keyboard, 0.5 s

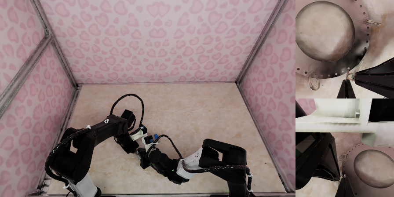R -51 828 352, -66 41 63, 75 33 57, 1. L -86 838 355, 28 95 -12, 60 -28 -75, 2. Camera 879, -1 77 64, 100 1 0

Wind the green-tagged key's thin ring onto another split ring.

R> a1 r1 s1 x1 L> d1 r1 w1 x2
